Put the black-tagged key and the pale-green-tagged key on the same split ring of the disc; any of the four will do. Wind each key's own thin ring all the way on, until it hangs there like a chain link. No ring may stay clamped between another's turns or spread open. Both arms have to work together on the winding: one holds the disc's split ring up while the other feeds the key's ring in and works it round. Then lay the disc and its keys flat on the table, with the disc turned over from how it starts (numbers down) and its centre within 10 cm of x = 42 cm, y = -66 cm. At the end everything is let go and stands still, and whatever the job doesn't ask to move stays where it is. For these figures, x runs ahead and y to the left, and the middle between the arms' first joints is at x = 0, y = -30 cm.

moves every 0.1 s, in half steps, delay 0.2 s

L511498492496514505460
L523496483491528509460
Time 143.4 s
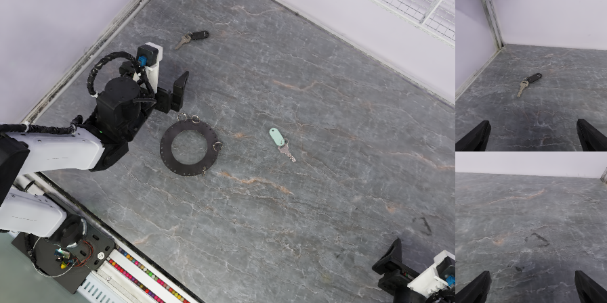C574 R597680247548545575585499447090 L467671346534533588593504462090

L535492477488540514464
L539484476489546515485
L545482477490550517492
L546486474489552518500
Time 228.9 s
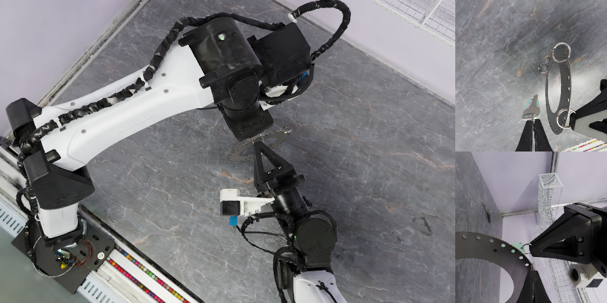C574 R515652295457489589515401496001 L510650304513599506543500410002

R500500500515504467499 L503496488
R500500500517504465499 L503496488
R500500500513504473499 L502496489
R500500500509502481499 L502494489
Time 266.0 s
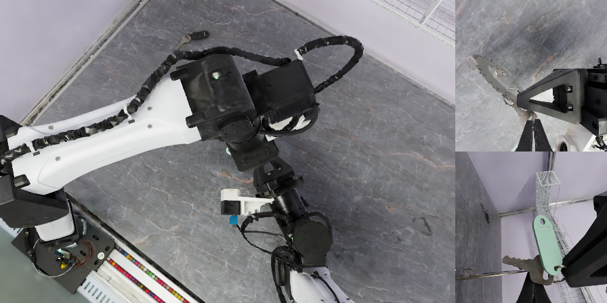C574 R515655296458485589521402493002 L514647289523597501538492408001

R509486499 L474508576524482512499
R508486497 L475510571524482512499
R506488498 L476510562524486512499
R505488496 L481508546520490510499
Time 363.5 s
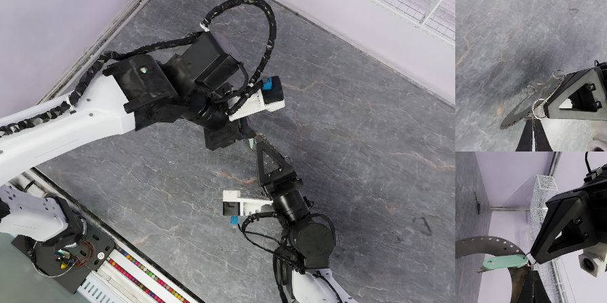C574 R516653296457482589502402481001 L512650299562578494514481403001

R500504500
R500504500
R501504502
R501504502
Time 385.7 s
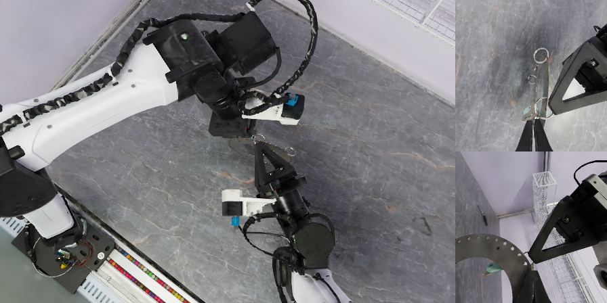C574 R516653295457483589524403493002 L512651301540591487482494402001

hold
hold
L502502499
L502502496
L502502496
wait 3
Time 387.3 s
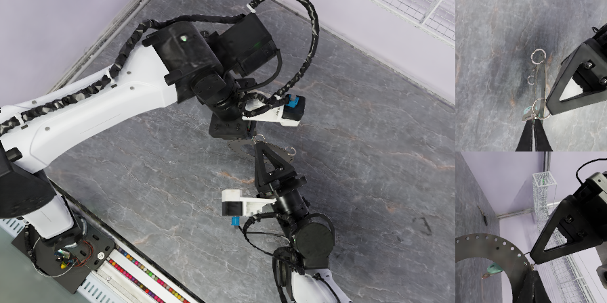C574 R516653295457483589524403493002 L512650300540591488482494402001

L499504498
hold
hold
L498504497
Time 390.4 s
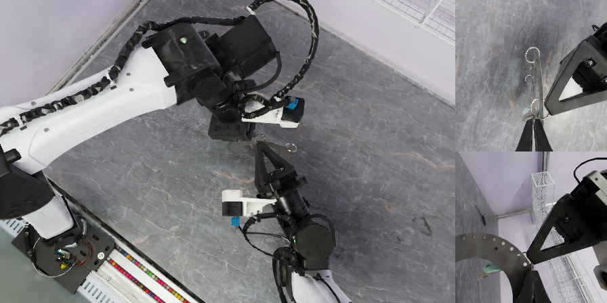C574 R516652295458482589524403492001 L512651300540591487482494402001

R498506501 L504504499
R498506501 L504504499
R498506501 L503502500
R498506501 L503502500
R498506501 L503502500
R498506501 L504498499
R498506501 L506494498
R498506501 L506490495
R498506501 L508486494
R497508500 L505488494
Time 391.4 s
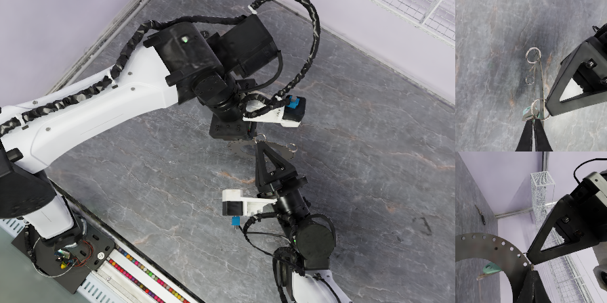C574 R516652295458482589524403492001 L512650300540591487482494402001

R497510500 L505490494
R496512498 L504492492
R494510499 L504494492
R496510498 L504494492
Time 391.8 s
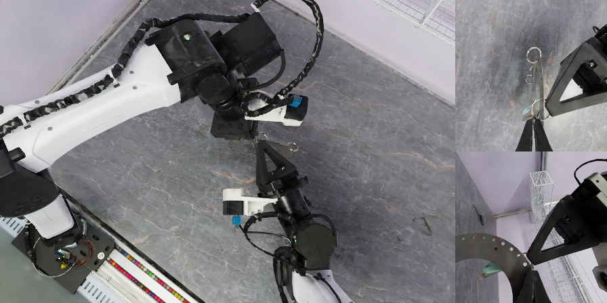C574 R516651295458481589524403491002 L513650300539591488483494402001

R497510500 L502494493
R497510500 L502494493
R497510500 L502494493
R497510500 L502494493
R497510500 L502494493
R497510500 L504494495
R497510500 L504494495
R497510500 L504494495
R497510500 L504494495
R497510500 L504494495
R497510500 L504494495
R497508500 L504494495
R498508501 L502494496
R500508500 L502494496
R500508500 L502496496
R498508501 L502496496
R498510501 L502496496
R498510501 L502496496
R498510501 L502496496
R498510501 L502496496
R498508501 L502496496
R497508500 L502496496
R498510501 L502496496
R498510501 L505490496
R498510501 L506486495
R498510501 L509480496
R498514501 L509482496
R498520501493498500499 L510490497
R498530504490498500499 L510500500
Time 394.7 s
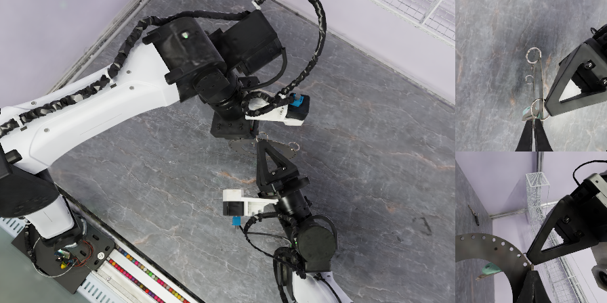C574 R517649295459478588524404487001 L513647300539591488483495402002

R496536505487498499499 L508506501
R498538507484498499499 L508508501
R498538507484498499499 L510510503
R496538505484498499499 L510510503
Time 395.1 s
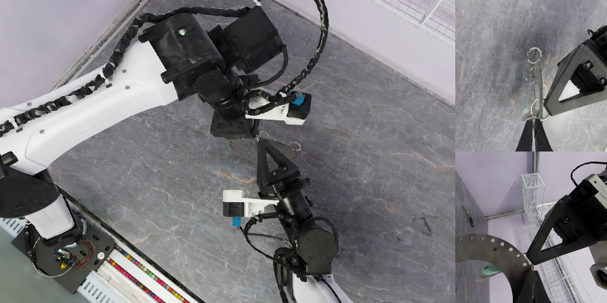C574 R517647295459475588524404485001 L513645299539591488483495402002

R496538505484498499499 L508508501
R496538505486498498499 L508508501
R496538505486498498499 L508508501
R496538505486498498499 L508508501
R496538505486498501499 L508508501
R496538505486498501499 L508508501
R496538505486498501499 L508508501
R496538505486498501499 L508508504
R496538505486498501499 L509508506
R496538505486498501499 L509508506
R496536505486498501499 L508508504
R496538505484498499499 L508508504
R496538505484498499499 L508508504
R496538505486498501499 L508508504
R496538505486498501499 L508508504
R496536505487498499499 L508508504
R496536505487498499499 L508506504
R496536505487498499499 L508506504
R496536505487498499499 L508506504
R496536505487498499499 L506506505
R495536504487498499499 L506506505
R495536504487498499499 L506506505
R495536504487496499499 L505506504
R495534504487496499499 L505506504
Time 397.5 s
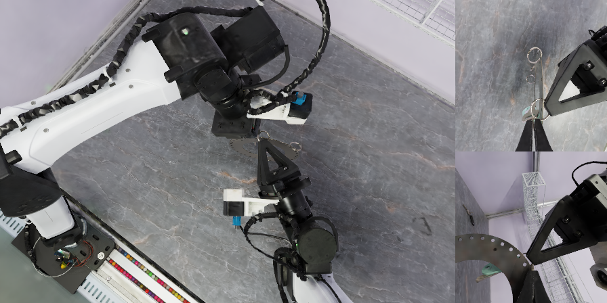C574 R517648295459476588524404485001 L513646299539591488483495402001

R495534504487496499499 L505504504
R495534504487496499499 L505504504
R495534504487496499499 L505506504
R495534504487496499499 L505504504
R495534504487496499499 L505504504
R495534504487496499499 L505504504
R494534505487496499499 L505504504
R495534504487496499499 L505504504
R495534504487496499499 L504504505
R495534504487496499499 L502504506
R494534505487496499499 L502504506
R495534504487496499499 L502504506
R495534504487496499499 L502504506
R495534504487496499499 L502504506
R495534504487496499499 L502504506
R495534504487496499499 L502504506
R495534504487496499499 L502504506
R495534504487496499499 L502504506
R495534504487496499499 L502504506
R495534504487496499499 L502504506
R495534504487496499499 L502504506
R495534504487496499499 L502504506
R495534504487496499499 L502504506
R495534504487496499499 L501504509
R495534504487496499499 L500504510
R494532502489496498499 L500502510
R494530502489496498499 L499500508
R494530502490496500499 L499500508
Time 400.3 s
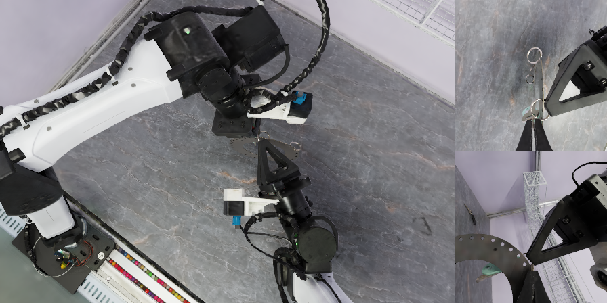C574 R517648295459477589524404486001 L514646300539591487482493402001

R494528502490496500499 L499498508
R494526502490496500499 L499498508
R494526502490496500499 L499498506
R494526502492496499499 L499498506
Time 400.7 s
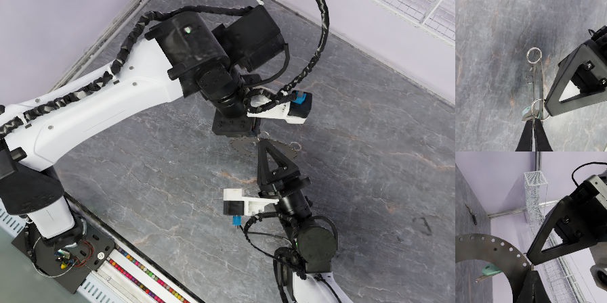C574 R517648295459477589524404487001 L514647300539591486482493402001

R494526502492496499499 L499498506
R494528502490496500499 L499498506
R494526502492496499499 L499498506
R494526502492496499499 L499498506
R496526501492496499499 L499498506
R497516500494498499499
R498514501
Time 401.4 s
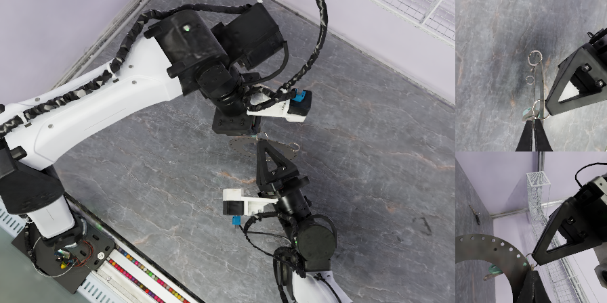C574 R517650295459479589524404488001 L514646300540591486482493402002

R498514501
R498514501
R500514500
R500514500
R500514500
R500514500
R500512500
R500512500
R500512500
R500512500 L498496501
R500512500 L498494501
R500512500 L498490501
R500512500 L500488500
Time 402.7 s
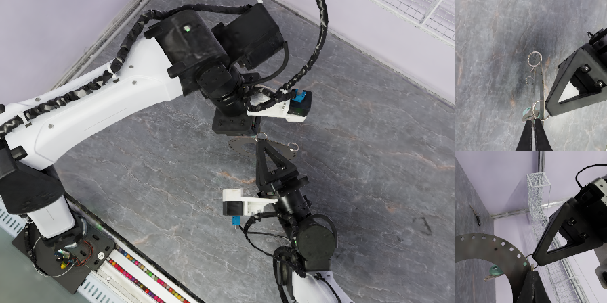C574 R516650295458479588524404489001 L514647300539591486482493402002

R500512500 L500486500
R503510500 L501486502
R503510500 L501486502
R504510502 L503486500
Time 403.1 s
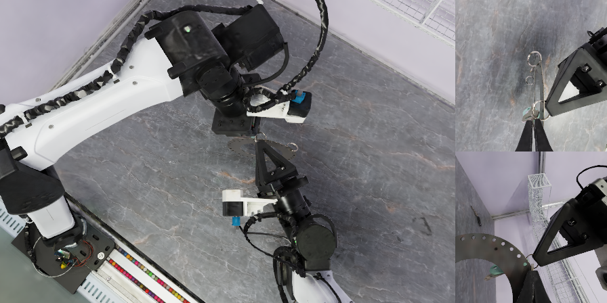C574 R516650295457480588524403489001 L513647300539591486482493402002

R504510502 L504486502
R504510502 L504486502
R504512502 L504488502
R504518502493504500499 L504494502
R504520502491504501499 L504498502
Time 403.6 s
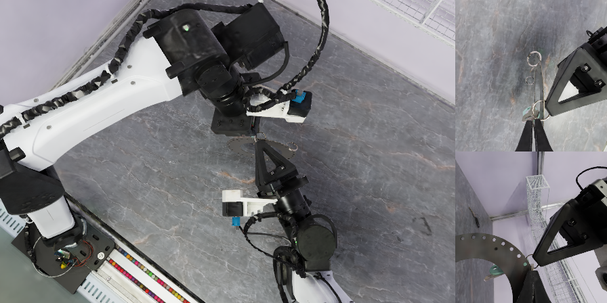C574 R516649295457478587524404488001 L513645300538591487482494402002

R504522502491504501499 L504498502
R504522502491504501499 L504498502
R504522502491504501499 L504498502
R505522504491504501499 L505500504
R505522504490504500499 L505500504
R505524504490504500499 L504500502
R504524502490504500499 L504500502
R504524502490504500499 L504500502
R504524502490504500499 L504500502
R504524502490504500499 L507496502
R504524502490502500499 L511492502
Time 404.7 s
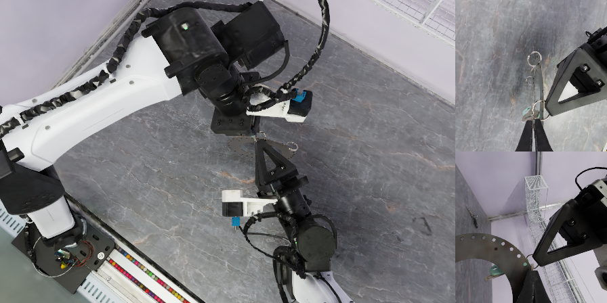C574 R516649295457477587524404487001 L513645300538591487482494402002

R504524502490502500499 L514488502
R503524500490502500499 L514486502
R500526500490500500499 L511488502
R499528498488500501499 L509490499
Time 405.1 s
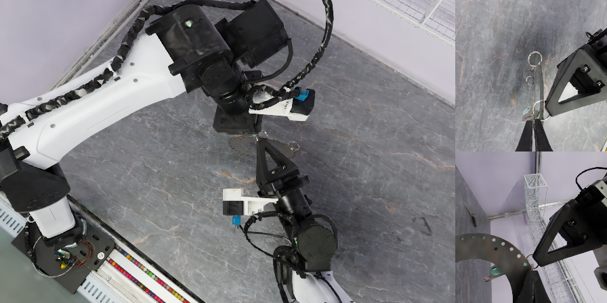C574 R516648295458477588524404486001 L514644300538592487482493402002

R496528498487498499499 L507490500
R496530498487498499499 L507492500
R496530498487498499499 L507492500
R497530500487498499499 L507492500
R497530500487498499499 L507492500
R496530498487498499499 L507492500
R496530498487498499499 L507492500
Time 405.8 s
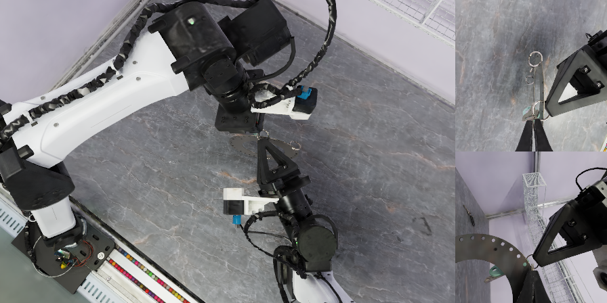C574 R517648296459476588524404485001 L514644300537592486482493402001

R496532498487498499499 L506494501
R496532498487498499499 L506496501
R494534499487498499499 L506496501
R494534499487498499499 L506496501
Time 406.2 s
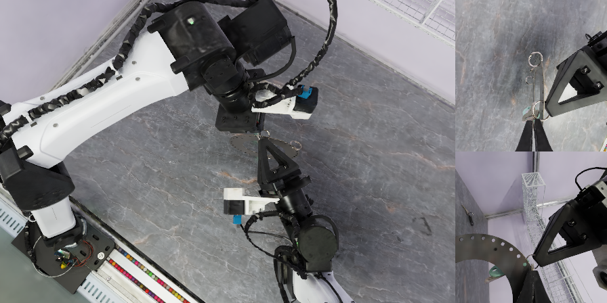C574 R517647296459475588524404484001 L515643300538592487483493402001

R494534499487498499499 L503496500
R494534499486498501499 L503498500
R494536499484498499499
R494536499484498499499 L500498500502494489499
R493536498484496499499 L499496498502490479499
R490536497484496499499 L495494496502484469499
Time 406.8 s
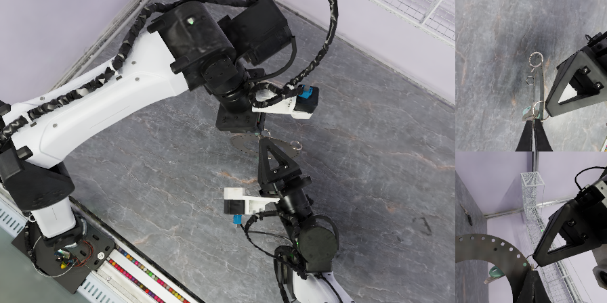C574 R517647296460475588524404484001 L515643300539591487483493402001

R489530495489496498499 L491486494503482463499
R490528497490496500499 L491482494502482462499
R493526498490498500499 L494480495502482459499
R497528500488500501499 L496480495503484456499
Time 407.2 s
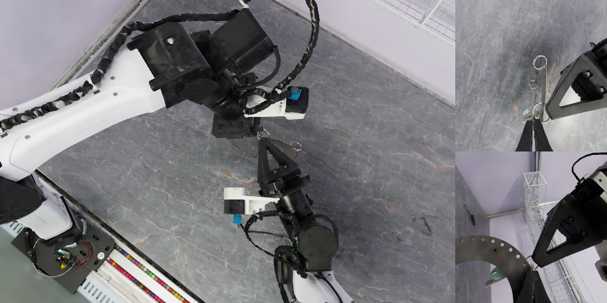C574 R517648296459477588524404486001 L515645300550586494489499401001

R500528500488500501499 L500480497501484454499
R503528500488502501499 L503480498503484453499
R507528502488504501499 L506478498505486452499
R507528502488504501499 L509478499507486452499
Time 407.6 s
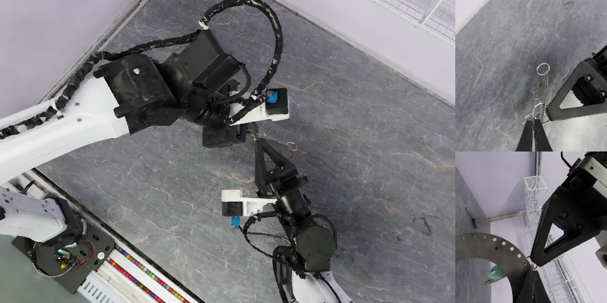C574 R515648295457477587524404486001 L513645299564577502499503400001

R507528502488504501499 L509478499510486453499
R510526503488506501499 L510476500507490462499
R510526503488506501499 L511476502507494472499
R511526505488506501499 L514474502506498481499
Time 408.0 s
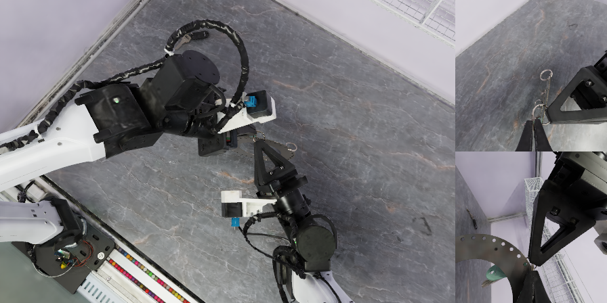C574 R515648295456477587524404486001 L512646299575566508507505400001

R511526505488506501499 L511474502505500484499
R510526503488506501499 L511474502507500485499
R510526503488506501499 L511474502508500484499
R510526503488506501499 L511476502507500485499
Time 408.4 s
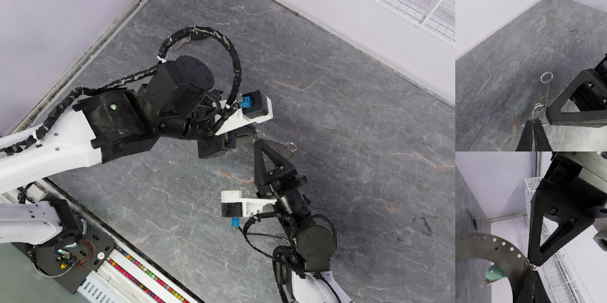C574 R515648295456477587524404486001 L512646299578562510510504401001

R510526503488504501499 L510476503508500487499
R510526503488504501499 L510476503507500490499
R510526503488504501499 L510476503506502491499
R508528504488504501499 L510478503506500491499
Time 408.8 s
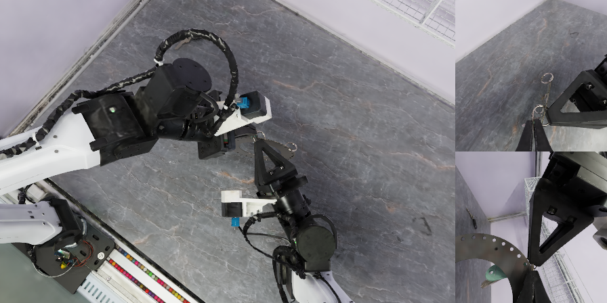C574 R515648295456477587524404486001 L512646299579560511510505401001

R508530504487504502499 L510480503506500491499
R508530504487504502499 L510482503506500491499
R509532506486504501499 L511484505504502492499
R509534506484504502499 L509486506504500492499
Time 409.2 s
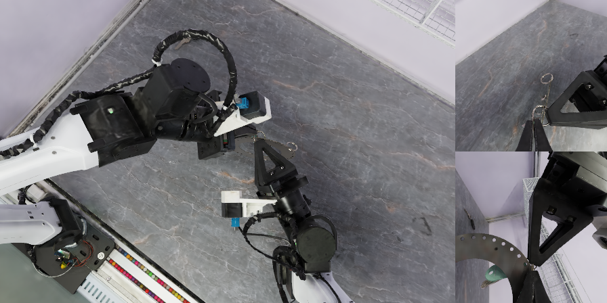C574 R515647295456475586524404485001 L512645299580559511510505401001

R509534506484504502499 L509486506505500494499
R509534506484504502499 L509486506505500494499
R509534506484504502499 L509486506505500494499
R509534506484504502499 L509486506504500492499
R509536506484504502499 L509486506502500493499
R509534506484504502499 L509486506502500493499
R509534506484504502499 L509486506505500494499
R509534506484504502499 L509486506505500494499
R509534506484504502499 L509486509504500492499
R509534506484504502499 L509486513502500493499
R509534506484504502499 L509486516502500493499
R509534506484504502499 L509484519502500493499
R509534506484504502499 L509484519502500493499
R509534506484504502499 L509484519504500492499
R509534506484504502499 L509484519502500493499
R509534506484504502499 L509484519502500493499
R509534506484504502499 L509484519505500494499
R509534506484504502499 L509484519505500494499
R509536506484506502499 L510486517505500494499
R509536506484506502499 L510486517505500494499
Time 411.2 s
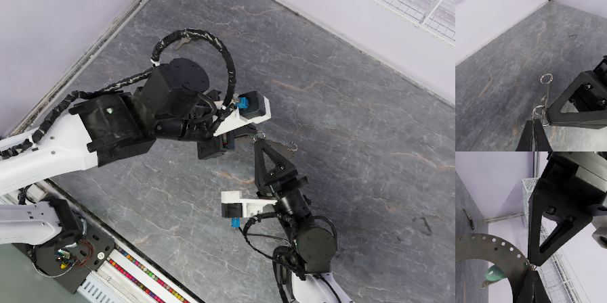C574 R515647295456475586524404484001 L512644299580559511510505401001

R509536506484506502499 L510484517505498494499
R509536506484504502499 L509484516506498495499
R508534504484504502499 L508484514506496495499
R505536504484504502499 L505484514506496495499
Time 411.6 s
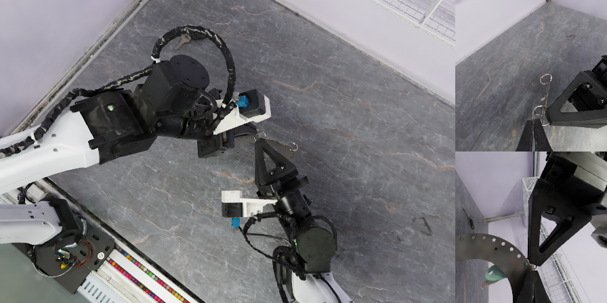C574 R515647295457475587524404484001 L513644299581559509508504400001

R505536504484502502499 L505486514506496495499
R505536504484502502499 L505486514506496495499
R504536502484502502499 L504486512505496494499
R504536502484502502499 L504488512504496495499
R504538502483502500499 L504488512504496495499
R504538502483502500499 L504488509504496495499
R504538502484502502499 L506488508504496495499
R504538502484502502499 L506488508504496495499
R504538502483502500499 L504488509504496495499
R504538502483502500499 L504488509504496495499
R504538502483502500499 L504488509505496496499
R504538502483502500499 L506488508505496496499
R504538502483502500499 L504488509504496495499
R503540500483502500499 L504490509504496495499
R503540500483502500499 L504490509504498495499
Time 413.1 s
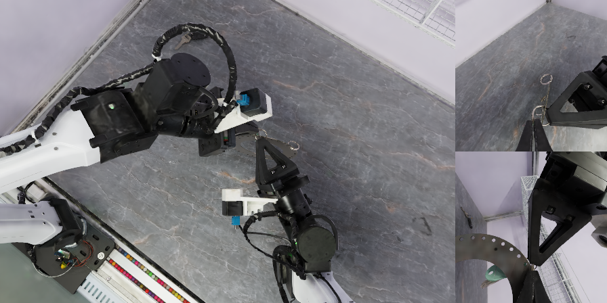C574 R516647295457474587524404484001 L513644299581558509508505400001

R503540500483502500499 L505490506504498495499
R503540500483502500499 L505490506504498495499
R503540500483502500499 L505490504504500495499
R503540500483502500499 L505490504504500495499
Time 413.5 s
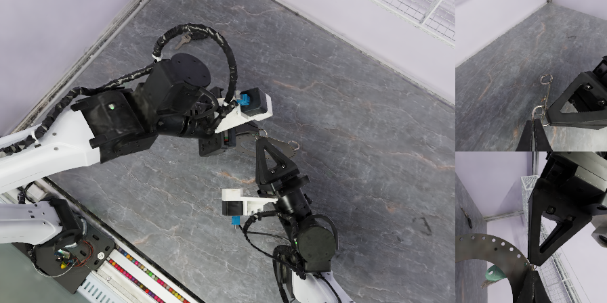C574 R516647295457475587524404484001 L513644299581558510508505400001

R503540500483502500499 L505490504504500495499
R503540500483502500499 L505490504504500495499
R503538500483502500499 L505490504504500495499
R503538500483502500499 L505490504504500495499
R503540500483502500499 L505490504504500495499
R503540500483502500499 L506490508504500495499
R503540500483502500499 L505492511504500495499
R503538500483502500499 L506492515504500495499
R503538500483502500499 L506492518504500495499
R503540500483502500499 L506492518504500495499
R503540500483502500499 L506492518504500495499
R504538499484502502499 L507492517504500495499
R504540499483502500499 L507492517504500495499
R504538499484502502499 L507492517506500495499
R503536498486502501499 L506490515506500495499
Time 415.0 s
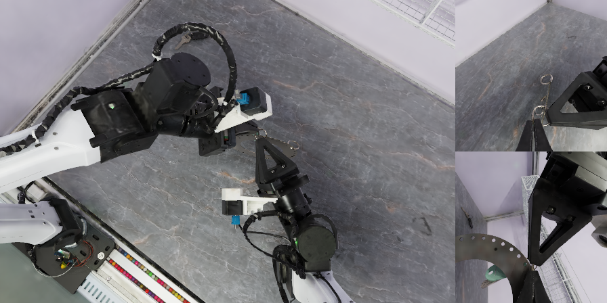C574 R516647296457475587524404484001 L513644300581559509508504400001

R503534498486502501499 L508488514506498495499
R503534498486500501499 L507486512506498495499
R503534498486500501499 L505486514505496494499
R502534496486500501499 L504488512505496494499
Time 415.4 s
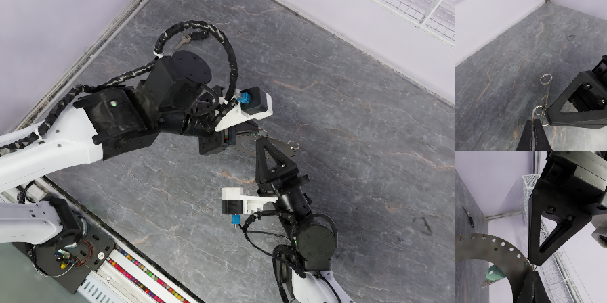C574 R516647296458476587524404485002 L513644300581559508507504400001

R502536496486500501499 L505488511505496494499
R502536496486500501499 L506488508505498494499
R502536496486500501499 L506488508505498494499
R501536494486500501499 L506488508505498494499
R502536496486500501499 L506488508505498494499
R502536496486500501499 L506488508505498494499
R501536494486500501499 L506488508505498494499
R501536494486500501499 L506488508505498494499
R502536496486500501499 L506488508505498494499
R502536496486500501499 L506488508505498494499
R502536496486500501499 L508496507506502501499
R501536494487500499499 L512502506504508509499
R502536493487500499499 L514510505506512515499
R502534493488500501499 L515514504504514519499
R500530493490498500499 L513512501505512514499
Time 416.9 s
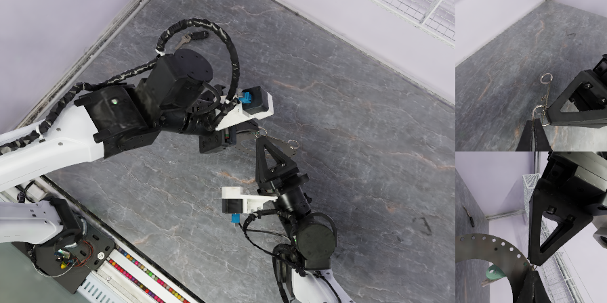C574 R516648296458476588524404486002 L513645300579561507505505400001

R499526491490498500499 L510514497505512514499
R497522490493498500499 L512516496505512516499
R497522490493496500499 L514516495505512516499
R496520488493496500499 L511514495505514521499
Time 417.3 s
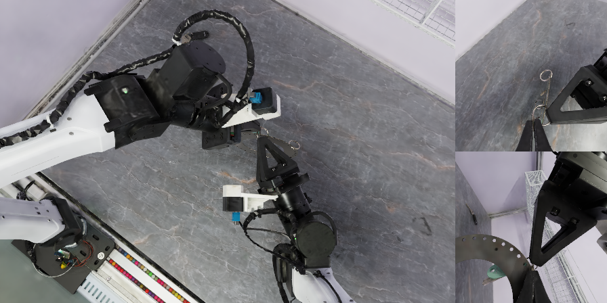C574 R517649297459478589524404487002 L514646301574567505500507400001

R493518488494496499499 L508512494505516524499
R492516486494496499499 L507512492506518528499
R492516486494494499499 L504510492506518528499
R492516486494494499499 L501510492507518530499
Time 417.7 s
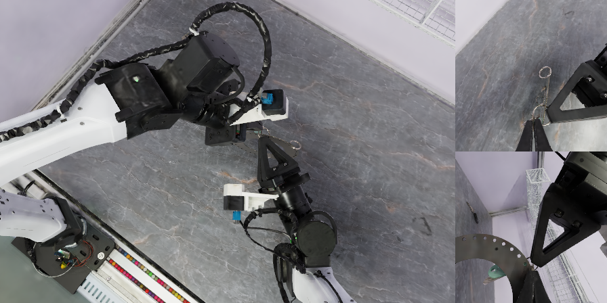C574 R517650297460479589524404488002 L515646302568573502494508401001

R489516485494494499499 L501510492507518530499
R489516485494494499499 L501512492505514524499
R489518485494494499499 L499512491503510515499
R489516485494494499499 L499512491500506507499
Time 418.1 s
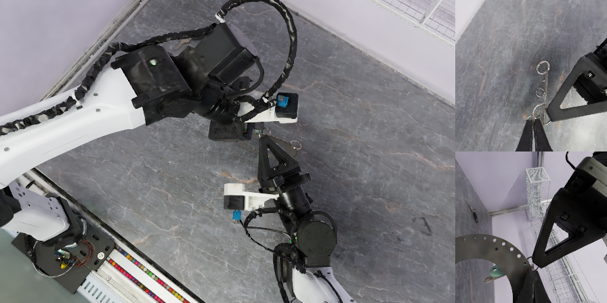C574 R518650297461479590524404488002 L516646302558581500486510402001

R489518485494492499499 L499512491498504507499
R489518485494494499499 L499512491498504507499
R489516485494494499499 L500512490498504507499
R489516485494494499499 L499512491498504507499
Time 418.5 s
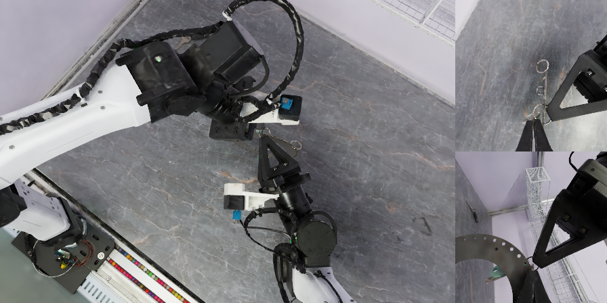C574 R518650297461479590524404488002 L516646302556583500484511402001

R489516485494494499499 L499512491
R489516485494494499499 L499510491
R489514485497494500499 L499508491
R491512484497494500499 L499506491
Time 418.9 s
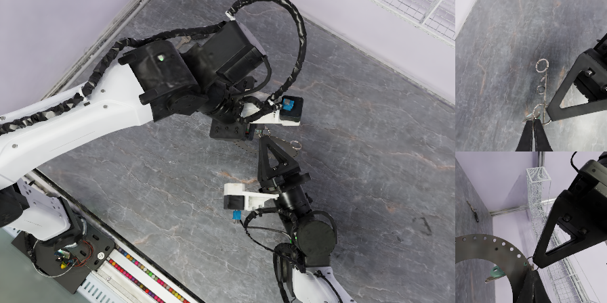C574 R518650297461480590524404489002 L516646302555584500482512402001

R491512484497494500499 L499506491
R491512484497494500499 L499506491
R489512485497494500499 L499506491
R489512485497494500499 L499504491
R491512484497494500499 L498504494
R489510485497494500499 L498504494
R489510485497494500499 L498504494
R491510484497494500499 L498502494
R491508484499494498499 L499502496
R492508486 L499502496
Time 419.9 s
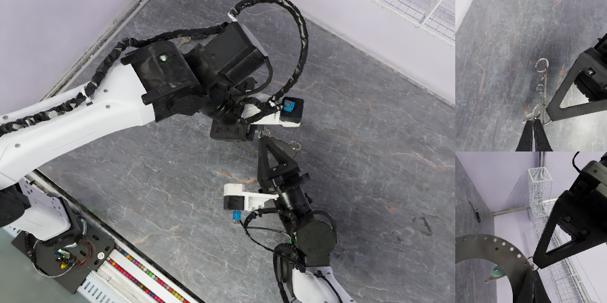C574 R517651297461480590524403490002 L516647302554584500482512402001

R492508486 L499502496
R492508486 L499502496
R492508486 L499502496
R492508486 L499502496
R492508486 L499502496
R492508486 L499502496
R492508486
R492508486
R492508486
R492504486 L496506495
R492502486 L494510495
R492500486 L490514493
R493494488 L489514491
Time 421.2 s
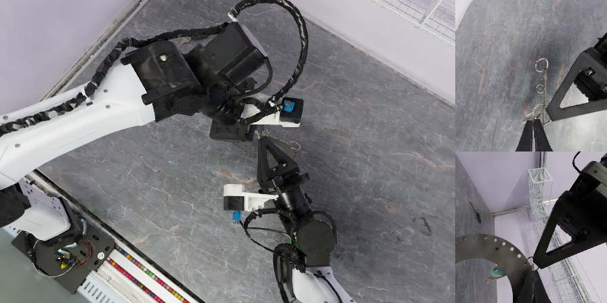C574 R517651297460481590524403490002 L515647302553585500482511402001

R495486489 L487512492
R495476489506498501499 L484506492
R496470488508498501499 L484500492
R498466487511498502499 L486496491
